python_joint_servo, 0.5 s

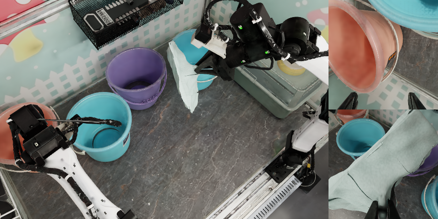R joints 31 90 118 -69 -8 -6, 322 -87 392, 59 50 -64, 65 -76 0, 9. L joints 5 107 114 -66 -5 85, 457 361 240, 51 13 -85, -83 -18 -53, 52. Camera 7 286 962, 41 -32 -86, -62 -79 0
right.servo_j([0.535, 1.562, 2.066, -1.207, -0.137, -0.105])
right.gripper.move(0.009)
left.servo_j([0.081, 1.871, 1.989, -1.145, -0.080, 1.480])
left.gripper.move(0.052)

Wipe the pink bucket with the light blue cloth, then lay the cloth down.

right.gripper.move(0.000)
left.servo_j([0.121, 1.933, 2.045, -1.162, -0.041, 1.525])
left.gripper.move(0.058)
